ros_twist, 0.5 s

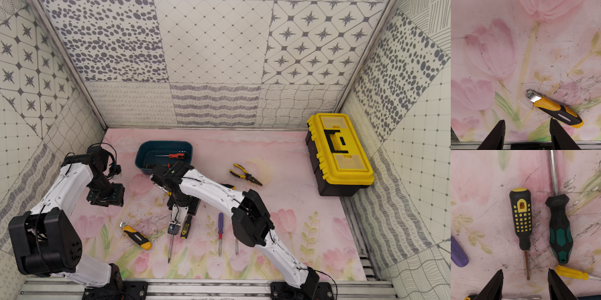R 251 90 80, 1 -1 -100, 24 97 -1, 50. L 262 351 113, -1 0 -100, -2 -100 0, 49. Camera -119 -42 902, 63 -1 -78, 0 -100 1

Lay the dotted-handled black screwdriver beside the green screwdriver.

right_twist: {linear: {x: 0.005, y: 0.007, z: -0.012}, angular: {x: 0.03, y: -0.02, z: 0.03}}
right_gripper: {position: 0.050}
left_twist: {linear: {x: -0.001, y: 0.002, z: -0.001}, angular: {x: 0.01, y: 0.00, z: -0.01}}
left_gripper: {position: 0.049}
